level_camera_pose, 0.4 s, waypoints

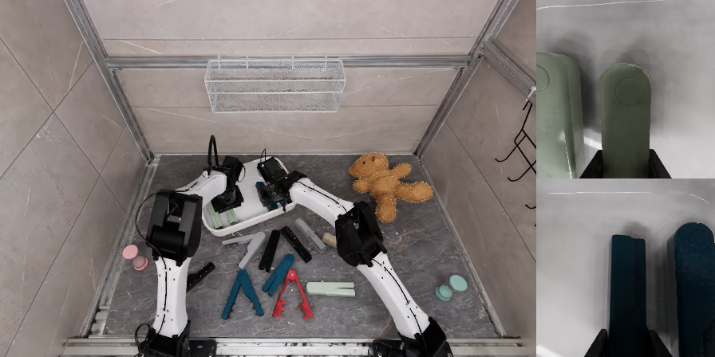R -3 842 612, -23 85 47, 90 1 43, 31. L -150 845 568, -9 97 23, 91 -1 41, 29. Camera 879, 0 77 64, 100 1 0
R499710403477585547590501543031 L462711392491597523591499541029

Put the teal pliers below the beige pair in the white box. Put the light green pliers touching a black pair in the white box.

R499709404477584549590500543014 L462713392489596524591501542014
